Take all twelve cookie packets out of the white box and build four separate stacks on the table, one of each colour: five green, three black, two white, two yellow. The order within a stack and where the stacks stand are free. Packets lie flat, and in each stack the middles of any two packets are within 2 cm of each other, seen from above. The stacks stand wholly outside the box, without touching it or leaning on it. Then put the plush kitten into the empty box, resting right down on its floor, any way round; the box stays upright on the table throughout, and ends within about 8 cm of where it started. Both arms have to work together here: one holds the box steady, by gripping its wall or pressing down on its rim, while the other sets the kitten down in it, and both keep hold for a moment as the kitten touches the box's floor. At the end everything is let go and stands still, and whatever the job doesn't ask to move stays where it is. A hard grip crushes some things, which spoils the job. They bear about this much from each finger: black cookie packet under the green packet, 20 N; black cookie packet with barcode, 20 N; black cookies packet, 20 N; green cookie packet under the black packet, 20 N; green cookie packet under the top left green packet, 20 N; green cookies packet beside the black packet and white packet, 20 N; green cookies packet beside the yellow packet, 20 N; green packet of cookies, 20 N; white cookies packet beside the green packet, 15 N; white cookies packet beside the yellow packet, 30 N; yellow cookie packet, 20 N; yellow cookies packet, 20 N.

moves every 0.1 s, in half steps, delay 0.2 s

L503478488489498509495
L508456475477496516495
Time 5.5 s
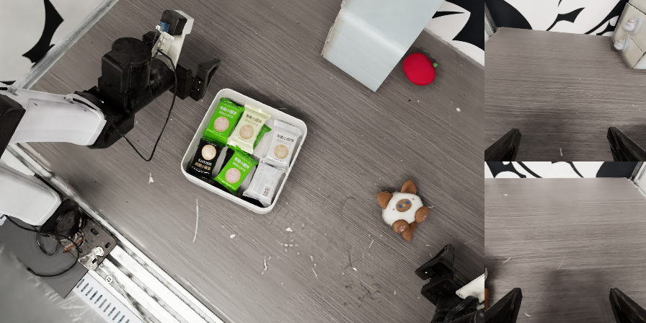C576 R603681244558549565575498434086 L483676344557542570579493440086

L513434462469492522494
L512436452463490527494
L501480430450488537494
L490516413443486543494
L488534402444484545494
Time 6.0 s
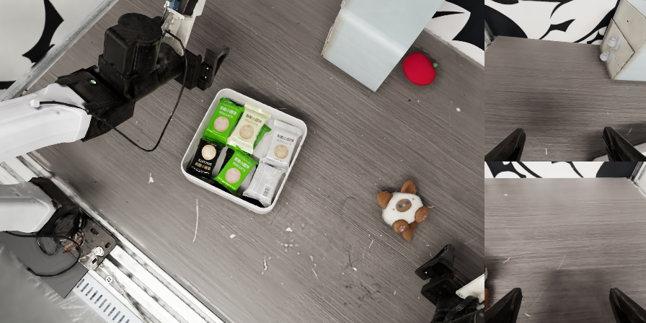C576 R603681244558549565575498434086 L491659338554556563580491441074

L487532398448482544494
L488530402454482542494
L489534406459480538494
L482534427468482533494
L482530427471482531494
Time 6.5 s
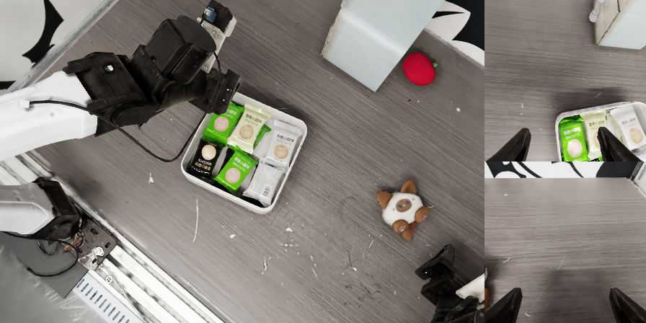C576 R603681244558549565575498434086 L496660320540579547583491445064

L490522426473484530494
L494514435476486524500
L497512433476486524500
L494512435477486526500
L497512436479486525500
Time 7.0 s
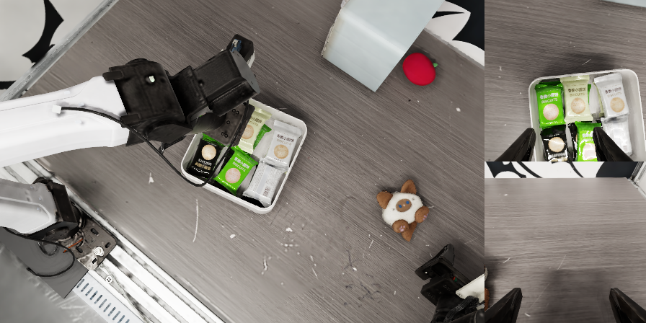C576 R603681244558549565575498434086 L498663306527590534586494450056

L490510452484490518500
L484510461485490517500
L487508464485490517500
L492506465487492516500
L494506464488494514500
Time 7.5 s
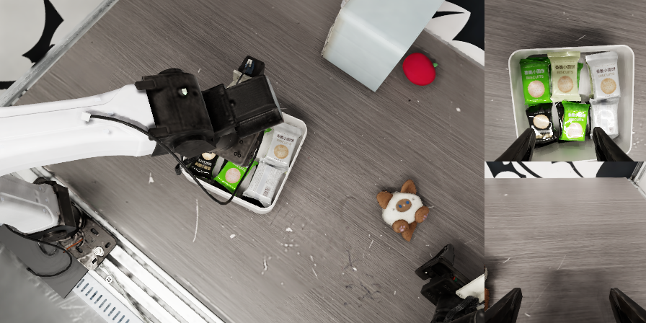C576 R603681244558549565575498434086 L500664297517595526589496454056

L491506469490496513500
L489504473490496513500
L491504476490496513500
L491504476490496513500
L491504476492496512500
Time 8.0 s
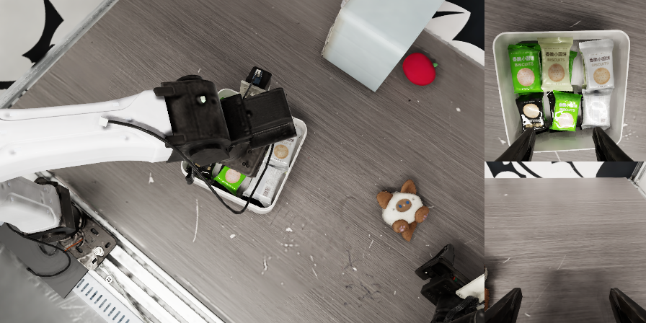C576 R603681244558549565575498434086 L502665292514597521590497456056

L488504482494498512500
L486502488496498511500
L487502493498498510500
L487502493498498510500
L488502494498498510500
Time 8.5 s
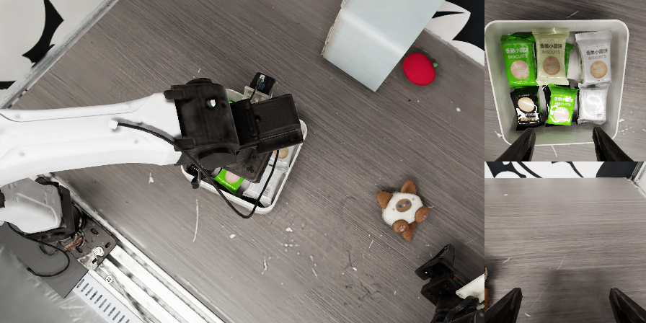C576 R603681244558549565575498434086 L503665290512597519590497457056

L488502494498498510500
L489502496498500507500
L489502496
L493500498
hold
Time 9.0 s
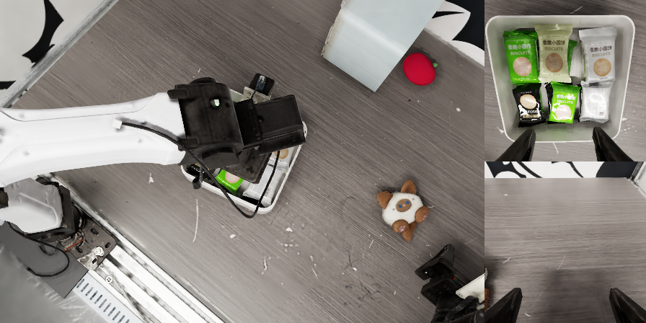C576 R603681244558549565575498434086 L502665290509598518590500457056

hold
hold
hold
L500518497502506499500
L499534496502512499500
L498556494502518499500
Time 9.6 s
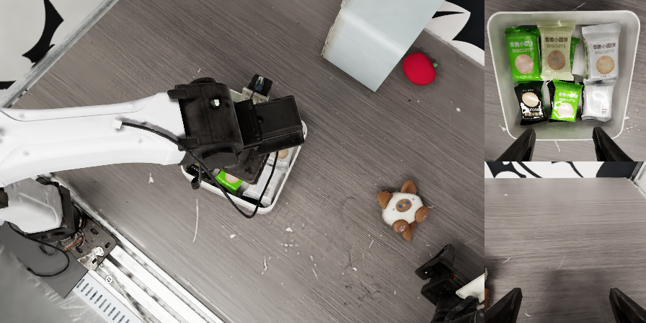C576 R603681244558549565575498434086 L501666289508598518590500457056

L501566494500522497500
L506564495501524494500
L512560496502524493500
L514554499502518493500
L516550500502512493500
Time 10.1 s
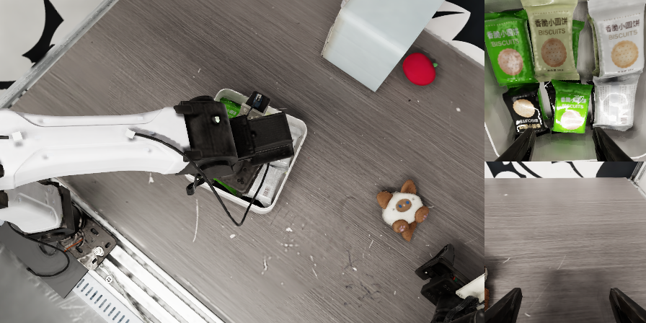C576 R603681244558549565575498434086 L499678288508598516586502448056

L514546502501508494500
L510542502502506496500
L508528501502504496500
L507518502
L504510502
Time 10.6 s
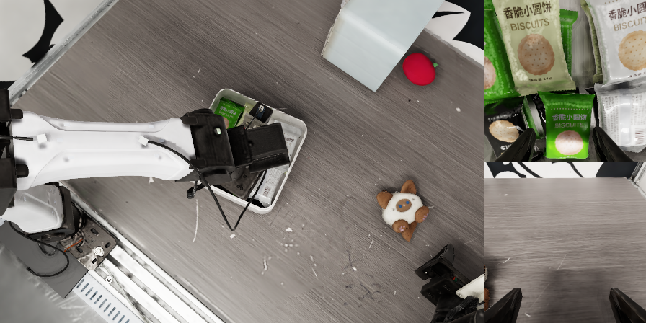C576 R603681244558549565575498434086 L500685288510598516584500445056

L501510502
L498512501501504502495
L497512500501504502495
L496510501500502503494
L496506501501502502494
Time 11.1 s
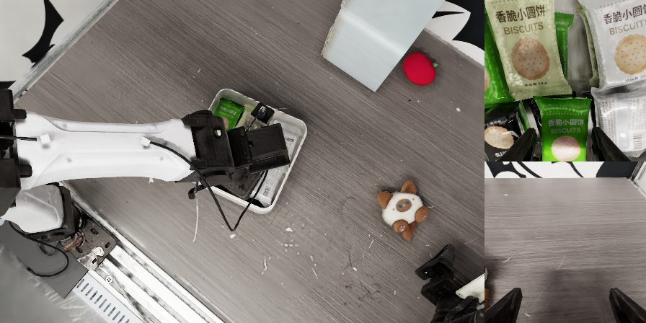C576 R603681244558549565575498434086 L501686288512598517583500445052

L498502501500502500494
L498502501500500500494
L501500502500500500494
L501498502500500500494
L500498500500500500494
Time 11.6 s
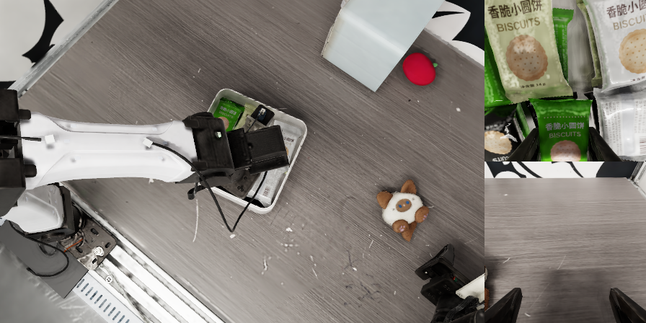C576 R603681244558549565575498434086 L501686288511598517583500444041

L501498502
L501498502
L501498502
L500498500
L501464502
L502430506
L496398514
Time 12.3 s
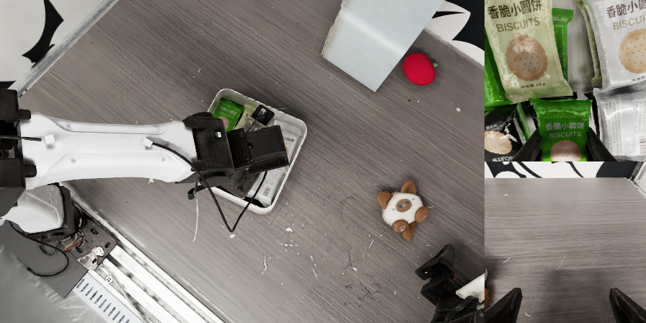C576 R603681244558549565575498434086 L500686288511598516582500443037

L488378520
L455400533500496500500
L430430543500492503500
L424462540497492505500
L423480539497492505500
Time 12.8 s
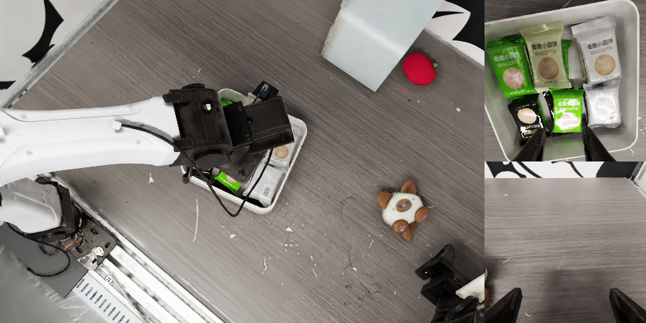C576 R603681244558549565575498434086 L499669293513598518584499445036

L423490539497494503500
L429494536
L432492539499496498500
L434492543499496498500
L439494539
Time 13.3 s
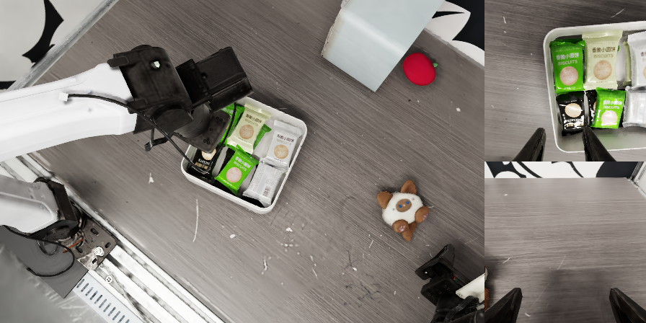C576 R603681244558549565575498434086 L485667303509598518588500452036

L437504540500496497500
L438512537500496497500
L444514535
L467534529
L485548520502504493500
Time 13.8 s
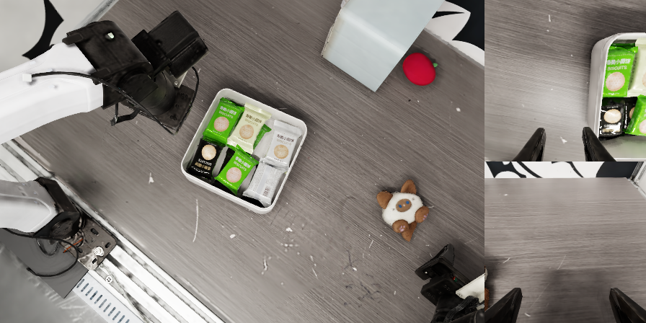C576 R603681244558549565575498434086 L470669312506598516591502459036

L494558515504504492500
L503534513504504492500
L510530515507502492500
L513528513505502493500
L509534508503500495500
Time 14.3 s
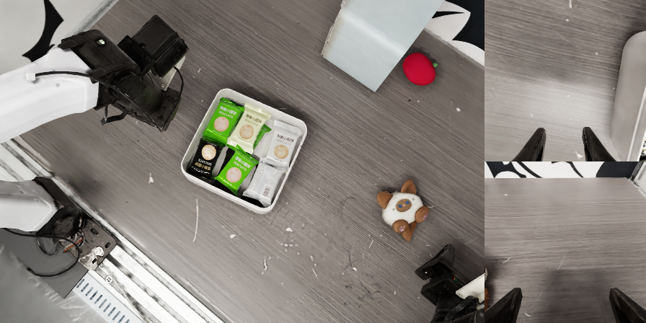C576 R603681244558549565575498434086 L466678314507598516590501457036

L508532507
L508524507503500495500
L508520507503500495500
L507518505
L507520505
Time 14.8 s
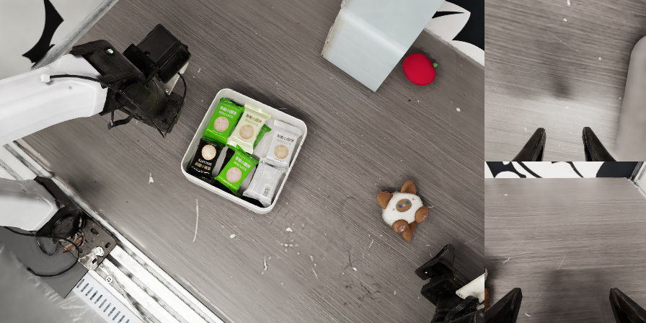C576 R603681244558549565575498434086 L467684314507598517590501457036

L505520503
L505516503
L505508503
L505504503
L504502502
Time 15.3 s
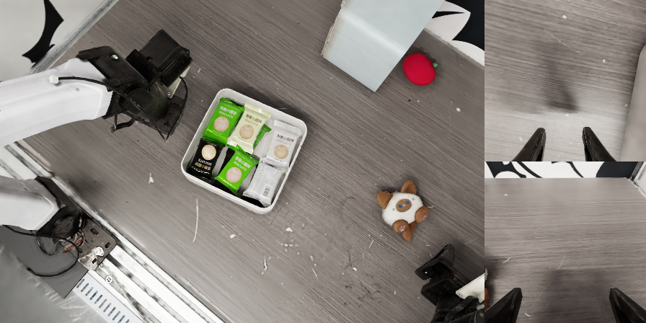C576 R603681244558549565575498434086 L467687315507598517590501457036

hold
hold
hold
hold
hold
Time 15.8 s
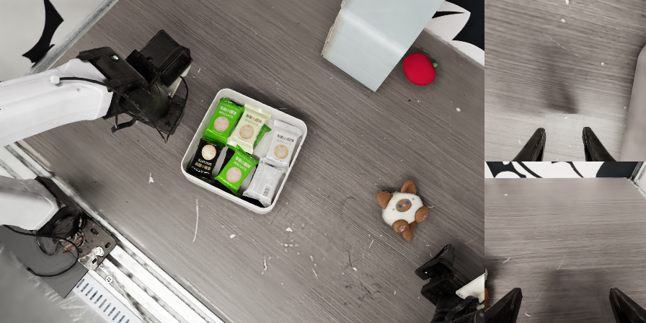C576 R603681244558549565575498434086 L467688315508598518590500457036

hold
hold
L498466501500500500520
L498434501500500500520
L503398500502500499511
